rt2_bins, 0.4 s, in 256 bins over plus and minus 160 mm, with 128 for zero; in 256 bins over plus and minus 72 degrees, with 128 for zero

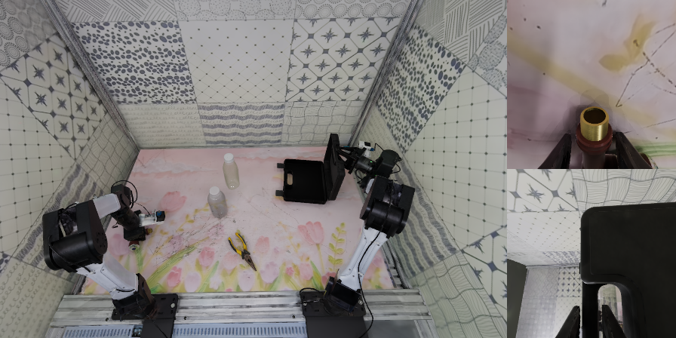R 502 -396 215, 68 73 1, -1 2 -100, 18. L 257 398 15, 0 0 -100, -93 -36 0, 40. Camera -129 -58 879, 63 0 -77, -1 -100 -1

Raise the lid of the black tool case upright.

0 123 123 128 129 129 128 161 128 128 128 128 128 128 136
